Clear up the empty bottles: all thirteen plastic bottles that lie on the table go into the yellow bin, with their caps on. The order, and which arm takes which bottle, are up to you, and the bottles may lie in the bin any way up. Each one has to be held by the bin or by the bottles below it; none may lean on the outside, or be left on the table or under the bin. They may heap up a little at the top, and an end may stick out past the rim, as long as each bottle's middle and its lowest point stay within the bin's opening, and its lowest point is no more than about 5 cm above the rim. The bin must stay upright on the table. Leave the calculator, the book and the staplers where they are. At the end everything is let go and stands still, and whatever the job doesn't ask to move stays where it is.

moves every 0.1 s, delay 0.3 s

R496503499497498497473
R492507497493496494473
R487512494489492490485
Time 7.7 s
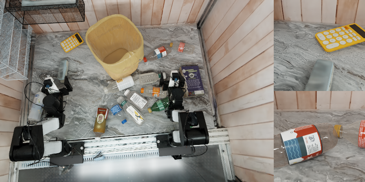C575 R545740345497520598600500504095 L386737335481519596598497520094

R484515492486490487500
R480512492485487486500
R477508492485485485500
R474501491486484485500
R473497490487483485500
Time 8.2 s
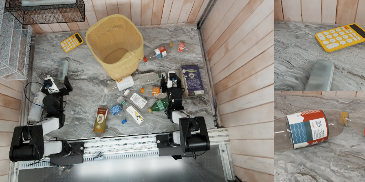C575 R542743343493530595599492509068 L386737335481519596598497520094

R472497488486482484500
R473497487486482484500
R473495485485481484500
R474494484485481484500
R474492482485480484500
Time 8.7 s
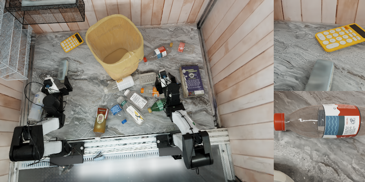C575 R533740340482543588593478529068 L386737335481519596598497520094

R474492480484480483500
R473490478484479483500
R473488477484479483500
R474489476483480482500
R475492475482480482500
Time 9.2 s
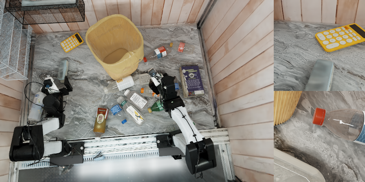C575 R522734337473560576579468553068 L386737335481519596598497520094

R477493474482481481500
R480492473482481480500
R480491473483482479500
R481490473484482478500
R482491471484482477500
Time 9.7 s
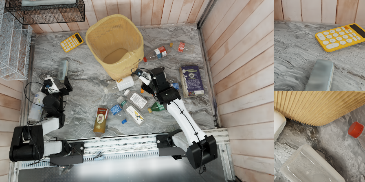C575 R509725332469575558556466575068 L386737335481519596598497520094

R484492471485483477500
R484493471486483476500
R485493471487483476500
R482494472488482476500
R480495473490482476500
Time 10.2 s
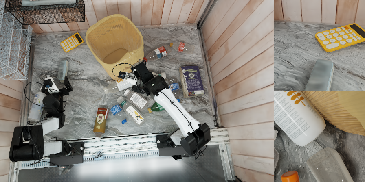C575 R496718325475589539529468590068 L386737335481519596598497520094

R477500477491483478500
R476505481493484480500
R477512487495485481500
R476515492496486483500
R475519494498485484500
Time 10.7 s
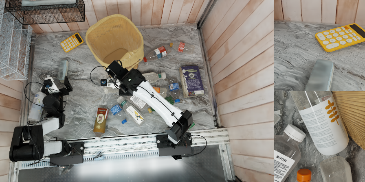C575 R481715319488596527500473596068 L386737335481519596598497520094

R475522495499485485500
R477526495500484486500
R479527497500484486500
R489520498500488489500
R490518501500490491500
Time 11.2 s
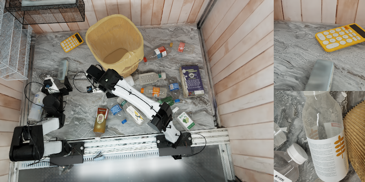C575 R466722318498597524479476595068 L386737335481519596598497520094

R492516502500491492500
R490516504500491493500
R493515501499492493500
R495514501499494493500
R496511502499495494500
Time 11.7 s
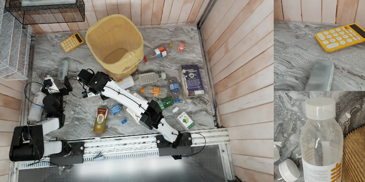C575 R459729318502597526465477591068 L386737335481519596598497520094

R497509501499496495500
R500511499498496494500
R502509498498496494500
R502509499498497494500
R502510499498497494500
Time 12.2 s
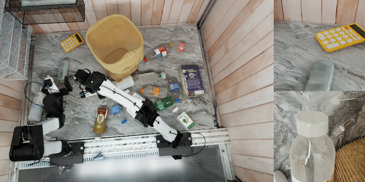C575 R455734321503596526460477589068 L386737335481519596598497520094

R502510500498497494500
R505509498498497494500
R506507497498498494500
R507505497498498495500
R507505497498498495500
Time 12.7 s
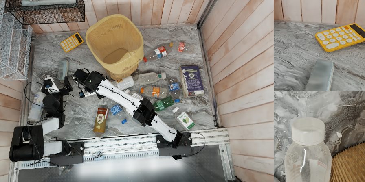C575 R453736322503596526458477588068 L386737335481519596598497520094

R507505497498498495500
R507505496498499495500
R507504496498499495500
R505504497499499496500
R503502498
hold
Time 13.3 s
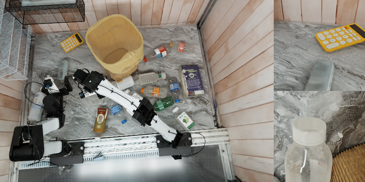C575 R453736322505596526457479588068 L386737335481519596598497520094

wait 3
R495511501500503501500
R491522503500505501500
R485533506501507502500
R481541509502508503500
R482544509502507504500
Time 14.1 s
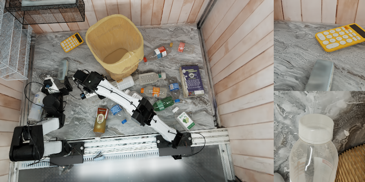C575 R454738321507596525456480588068 L386737335481519596598497520094

R485540510502506504500
R488528509502504504500
R492523509502503503500
R498521507501503502500
R502521506500503501500
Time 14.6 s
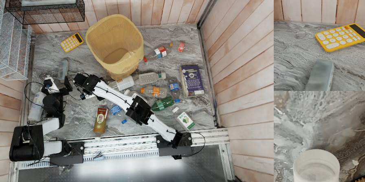C575 R451752322509596525460481590068 L386737335481519596598497520094

R502517506500503501500
R500513506501503501500
R500511506
R502513505500503500500
R504514504
